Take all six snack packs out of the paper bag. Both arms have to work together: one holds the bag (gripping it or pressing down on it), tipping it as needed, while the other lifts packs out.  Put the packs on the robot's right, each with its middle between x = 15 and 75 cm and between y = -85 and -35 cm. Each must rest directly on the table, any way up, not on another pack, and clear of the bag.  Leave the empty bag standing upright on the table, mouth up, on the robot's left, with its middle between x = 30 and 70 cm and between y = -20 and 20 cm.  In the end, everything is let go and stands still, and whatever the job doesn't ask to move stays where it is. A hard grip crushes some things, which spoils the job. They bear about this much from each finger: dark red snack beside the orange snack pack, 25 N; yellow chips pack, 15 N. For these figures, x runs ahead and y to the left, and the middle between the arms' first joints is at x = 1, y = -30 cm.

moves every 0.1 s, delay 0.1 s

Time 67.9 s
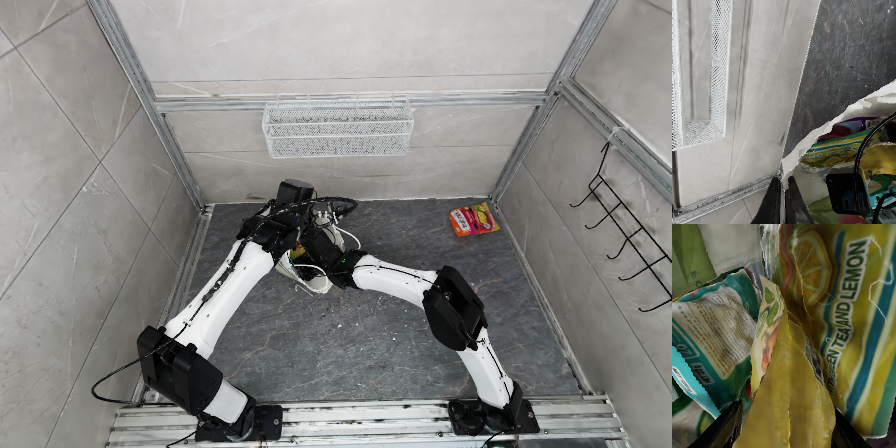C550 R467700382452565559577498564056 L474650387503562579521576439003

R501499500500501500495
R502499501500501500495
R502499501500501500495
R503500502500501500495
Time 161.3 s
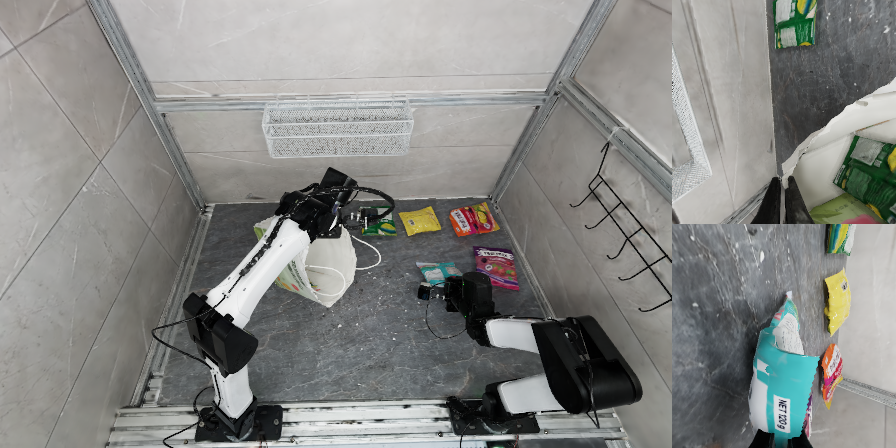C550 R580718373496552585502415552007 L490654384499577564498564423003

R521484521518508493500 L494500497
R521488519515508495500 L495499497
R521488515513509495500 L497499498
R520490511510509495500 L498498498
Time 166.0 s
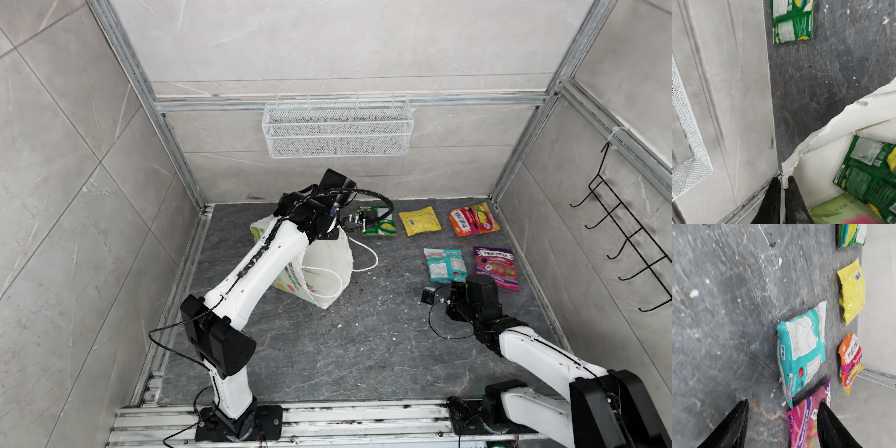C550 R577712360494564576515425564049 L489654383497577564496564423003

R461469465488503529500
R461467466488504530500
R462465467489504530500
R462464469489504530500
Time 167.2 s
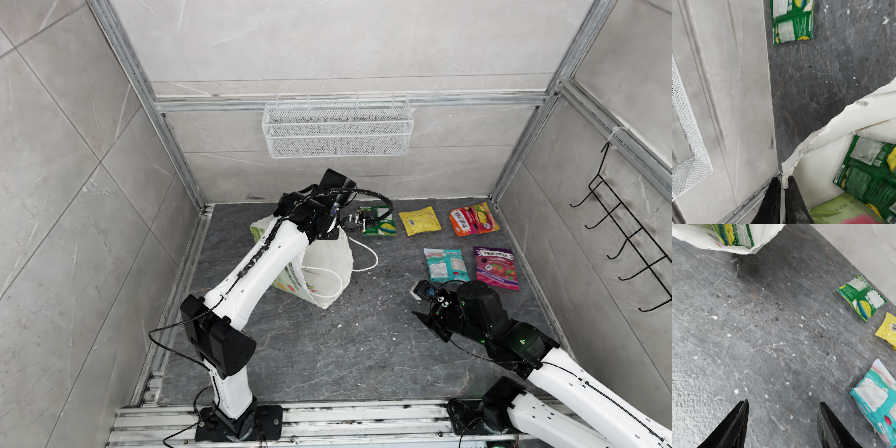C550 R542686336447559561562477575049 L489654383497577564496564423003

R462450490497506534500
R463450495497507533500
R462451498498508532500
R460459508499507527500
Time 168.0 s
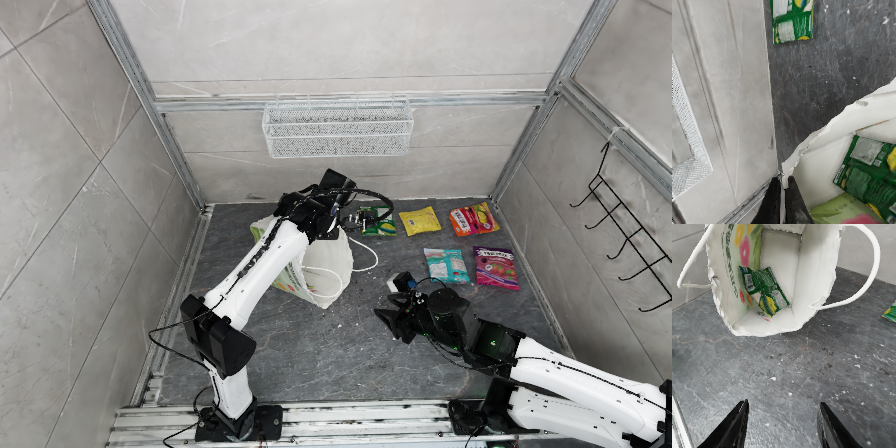C550 R519679334434547558569508572049 L489654383497577564496564423003

R472467518506503513500
R475472515506502511500
R479475512505501509500
R482474509505501509500
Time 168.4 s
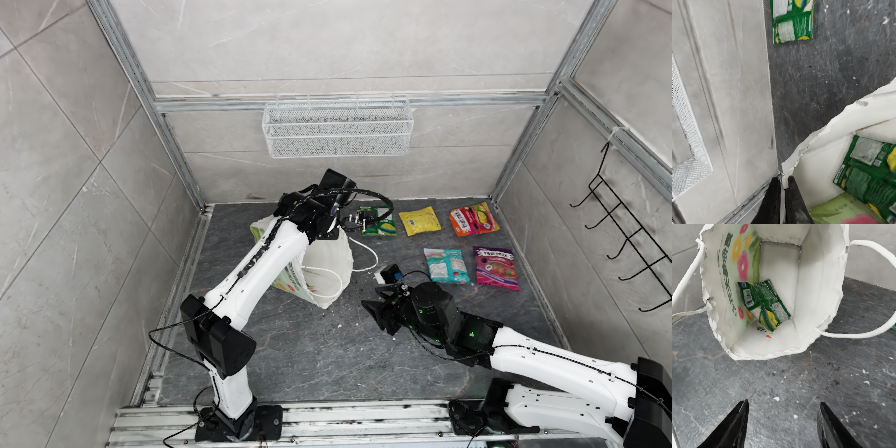C550 R512678339433544560570509571049 L489654383497577564496564423003

R484473508505501509500
R486475506504501508500
R486477506504501507500
R486477506503500507500
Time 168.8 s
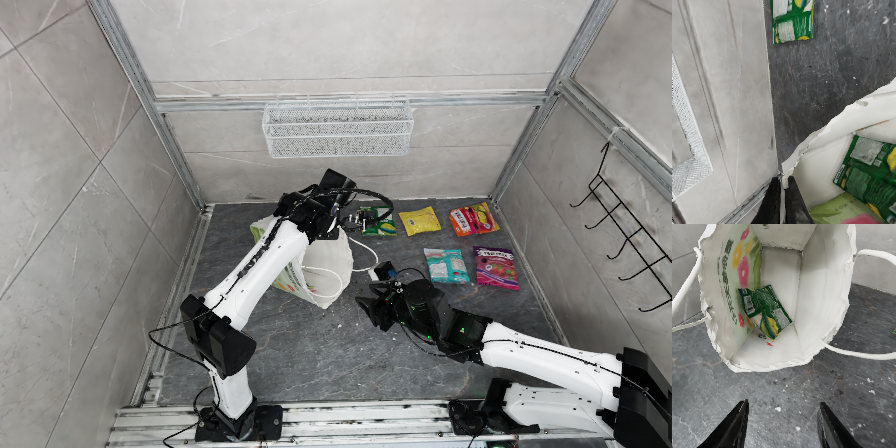C550 R509678341433542561570510571049 L489654383497577564496564423003

R486477506503500507500
R488478505503500507500
R491478503503500507500
R493478502503500507500
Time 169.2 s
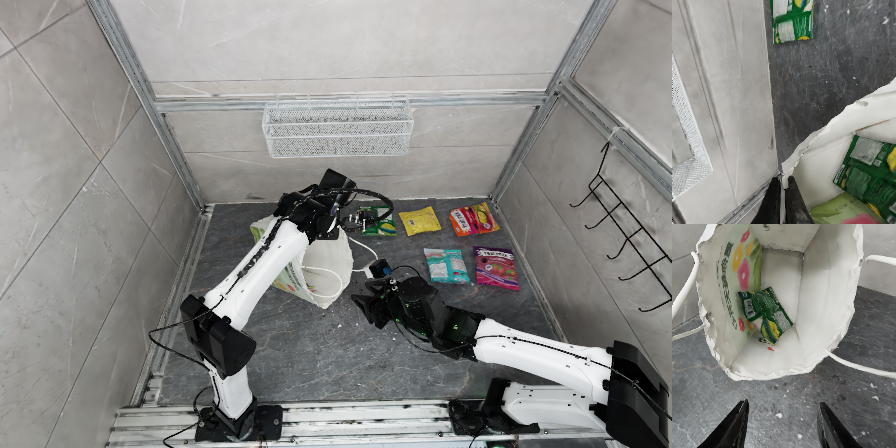C550 R507678343433542561570510571049 L489654383497577564496564423003

R494478501503500507500
R494478501503500507500
R494479501503500507500
R495480501503500506500
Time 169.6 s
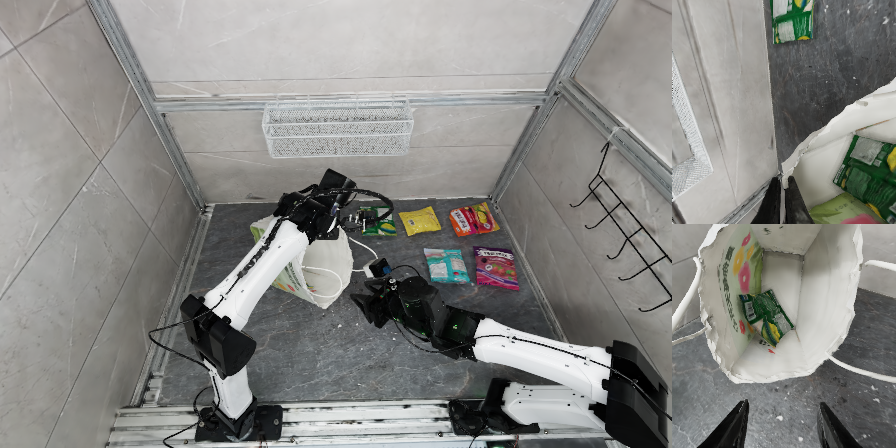C550 R506676343432540561570510571049 L489654383497577564496564423003

R496485500502500504500
R498491499
R500496499
hold
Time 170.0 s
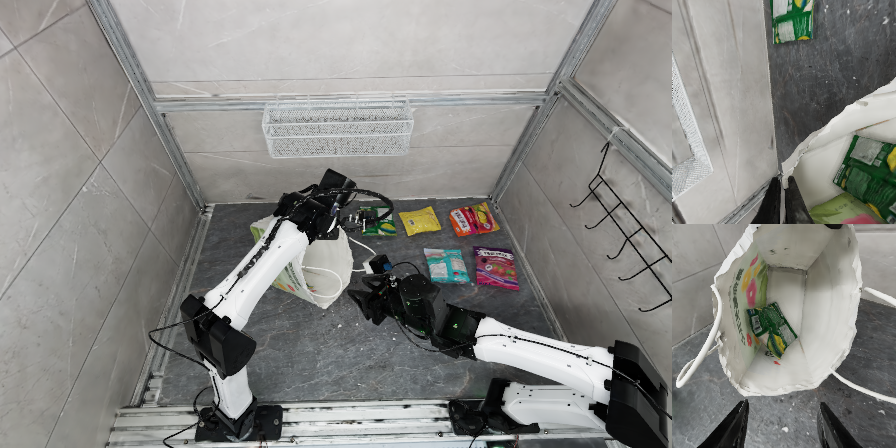C550 R505672343430536562569512571049 L489654383497577564496564423003

hold
hold
hold
R501502500
R501502500
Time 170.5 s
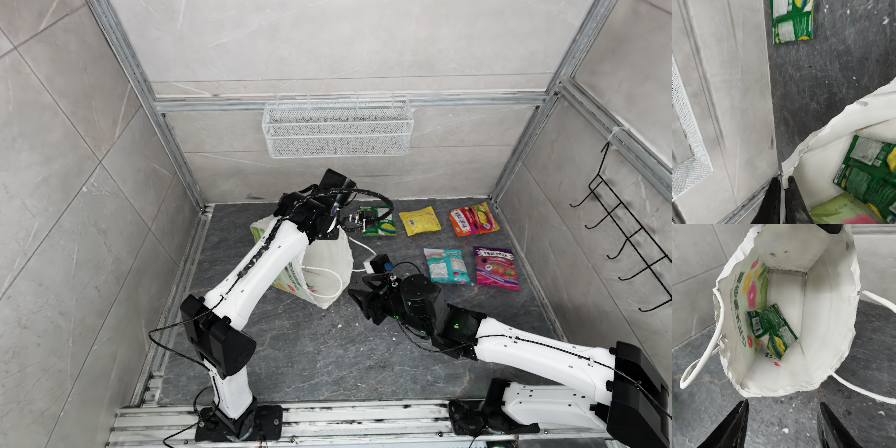C550 R505671343430536562570512571049 L489654383497577564496564423003

R501502500
R501502500
R501502500
R501502500
R496506502499499498510
R492510504498499497510
R481518510496497494506
R472526515494495492500
R475524512495495493500
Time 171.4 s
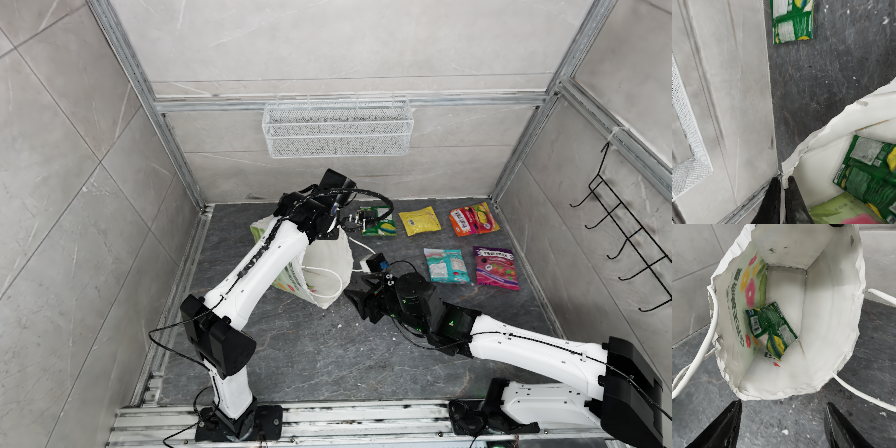C550 R502674345431538562570512571059 L489654383497577564496564423003

R475525511494493493500
R472525512492492493500
R472522513493492494500
R470526513491490494500
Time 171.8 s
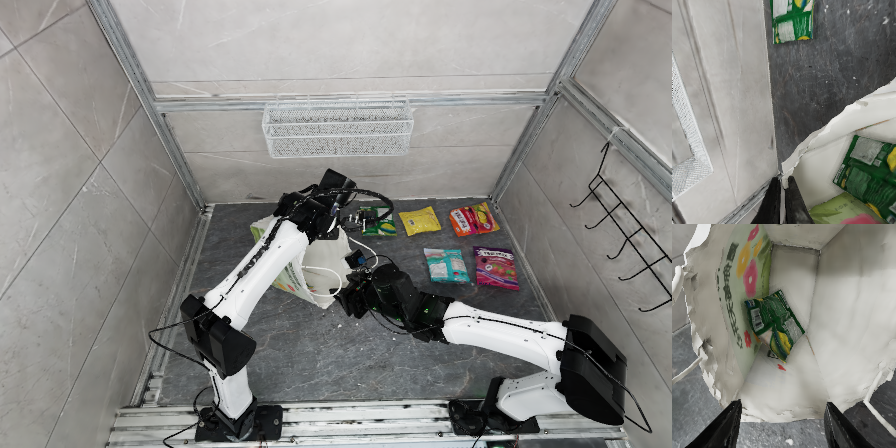C550 R493680349431546556567511573059 L489654383497577564496564423003

R470529512489488494500
R473526511490488495500
R472528510489485496500
R471531508488482497500
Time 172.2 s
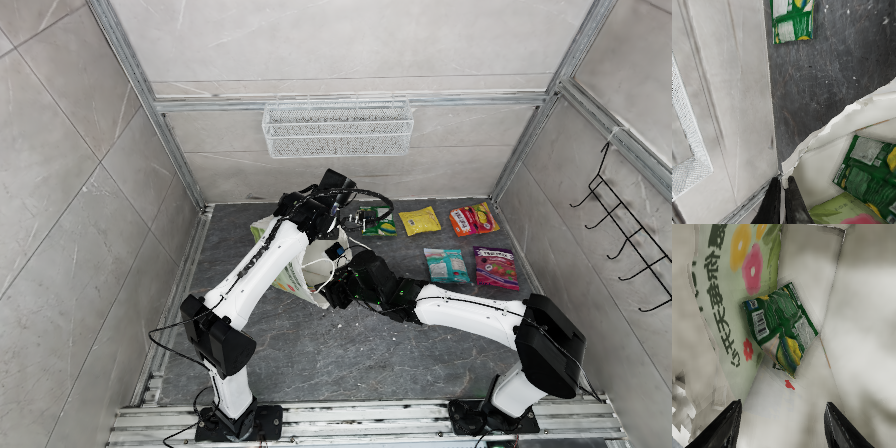C550 R484685354429553546561515578059 L489654383497577564496564423003

R475526506490484498500
R475531505492482496500
R474533504494479495500
R472534507496479495500
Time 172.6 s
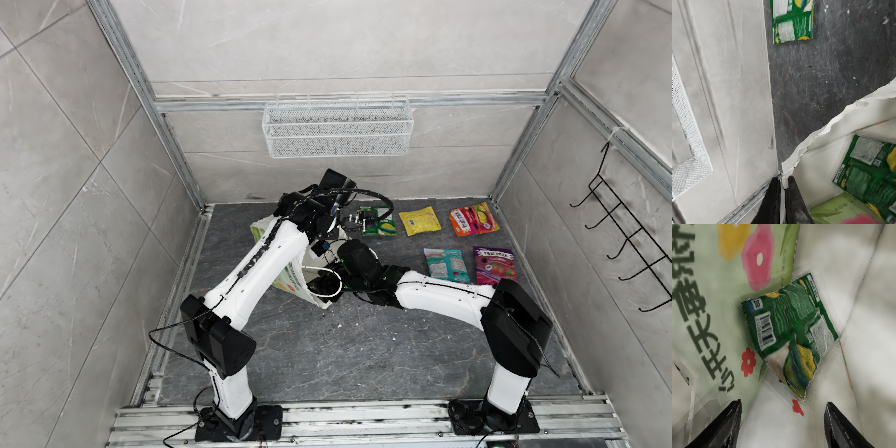C550 R475690357424557532550520584059 L489654383497577564496564423003

R476536507498480494500
R483534503498485495500
R486529503498488496500
R489526504497492497500
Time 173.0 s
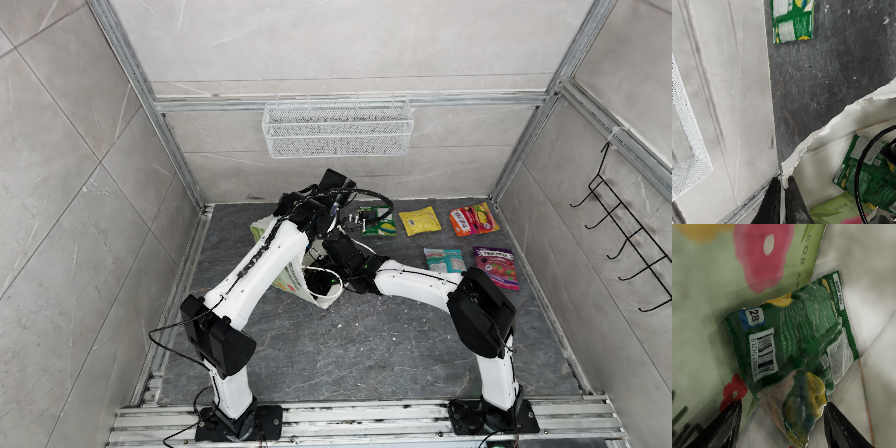C550 R467697360422560521538518591059 L489654383497577564496564423003

R489524507497495497500
R489523508497496498500
R489521507497497498500 L501502499
R494521504497497498500
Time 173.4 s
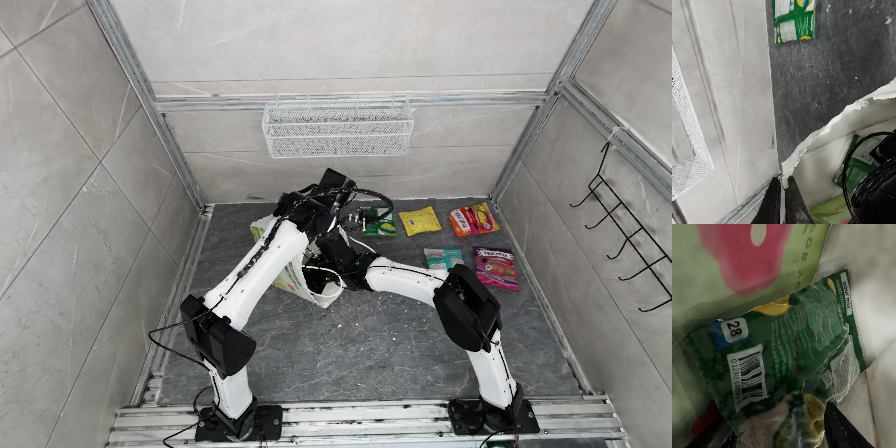C550 R463700363422560519535517592059 L489653383497576564497564424003

R498520504498501496500
R501521506500504495500
R502520507500505495500
R504520511503508494500
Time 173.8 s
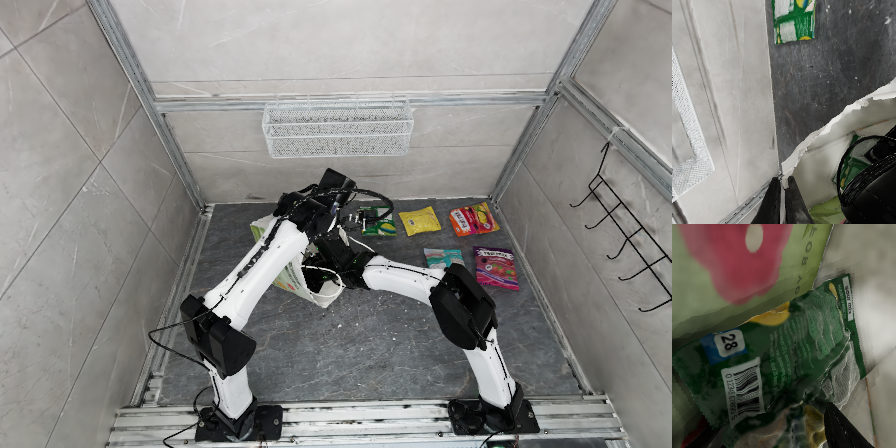C550 R462701365423560520536516592059 L489653383497576565496565424003

R504519512504510494500 L499502499
R505518513505512493500 L499503498
R506517513505512494500 L499503498
R506516513505512494500 L499503498
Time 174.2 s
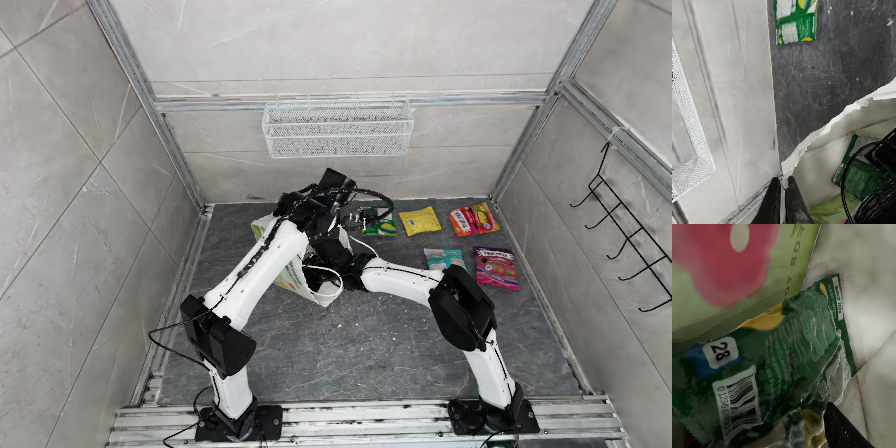C550 R462701366427562528543510590059 L489653384497576565497565424003

R506515510503509496500 L499503498
R506515507501506497500 L499503499
R505515504500504497500 L499502499
R504515503499502498500
